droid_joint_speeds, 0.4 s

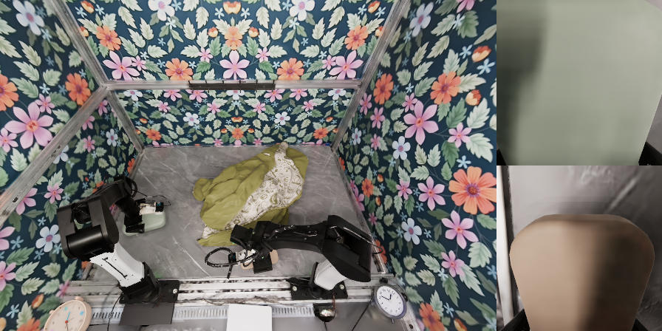R joints 65 88 47 -50 1 -33, 98 -97 15, -1 -4 -100, 99 15 -2, 72. L joints 22 99 60 -52 1 96, 263 411 19, -3 -1 -100, -96 -27 3, 92. Camera -121 -42 857, 64 -2 -77, -2 -100 0

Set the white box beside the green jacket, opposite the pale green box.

[0.08, -0.09, 0.20, -0.28, 0.01, 0.11, 0.21, 0.08, -0.23, 0.30, -0.50, 0.01, -0.11, 0.07]
